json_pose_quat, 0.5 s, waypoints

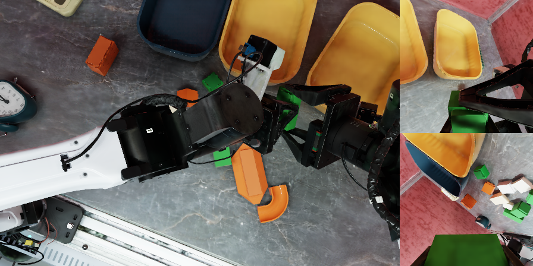R 319 -73 195, 26 74 -62, -76 -24 -60, 63. L 318 -62 198, 59 -62 -51, -25 -75 61, 31. Camera 154 22 743, 14 4 -99, 36 -93 2
{"right": {"position": [0.319, -0.073, 0.195], "rotation": [0.431, -0.783, 0.442, 0.080], "gripper": 0.063}, "left": {"position": [0.318, -0.062, 0.198], "rotation": [0.354, 0.870, -0.004, 0.343], "gripper": 0.031}}

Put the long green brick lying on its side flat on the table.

{"right": {"position": [0.320, -0.073, 0.196], "rotation": [0.431, -0.784, 0.440, 0.079], "gripper": 0.080}, "left": {"position": [0.318, -0.061, 0.197], "rotation": [0.355, 0.870, -0.002, 0.343], "gripper": 0.000}}
